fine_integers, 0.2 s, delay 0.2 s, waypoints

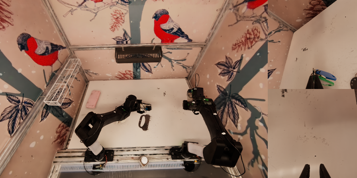R 288 -348 171, 44 -7 -90, -15 -99 1, 17. L 312 -60 168, 36 -86 -37, -75 -3 -66, 1. Camera -125 49 899, 63 0 -77, -2 -100 -2
28785,-34800,17140,30116,-2234,7030,1705,31178,-6017,16767,13567,-20206,16238,137

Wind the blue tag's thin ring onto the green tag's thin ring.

28920,-34583,17157,30189,-1979,7156,1808,30275,-5548,14605,17779,-18485,12196,0
